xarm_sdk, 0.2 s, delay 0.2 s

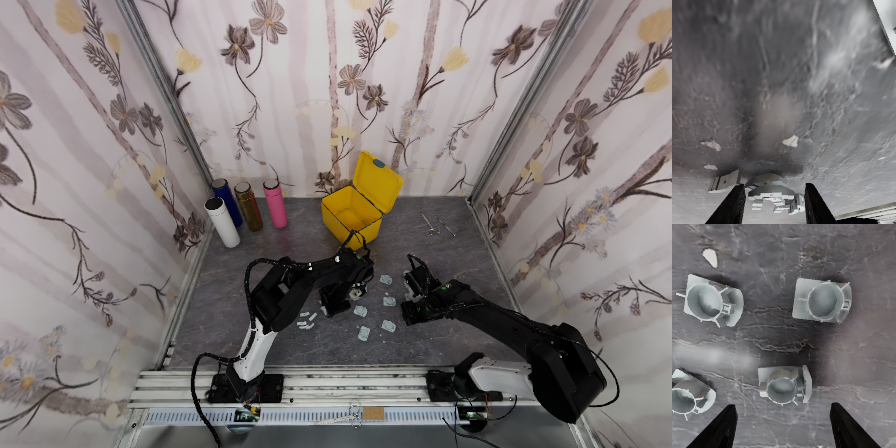R 195 -198 44, 19 5 -98, 22 -97 -1, 65. L 222 81 24, -13 31 -94, -91 -41 -1, 41. Camera -131 62 897, 63 -1 -77, -1 -100 1
right.set_servo_cartesian([194.8, -198.1, 44.1, -179.6, -11.4, 12.8])
right.set_gripper_position(549)
left.set_servo_cartesian([222.1, 81.1, 23.7, -179.7, 19.7, -65.6])
left.set_gripper_position(346)

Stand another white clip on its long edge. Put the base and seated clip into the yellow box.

right.set_servo_cartesian([196.7, -197.4, 44.9, -179.7, -12.1, 12.9])
right.set_gripper_position(557)
left.set_servo_cartesian([222.2, 81.0, 23.8, -179.7, 19.6, -65.6])
left.set_gripper_position(348)
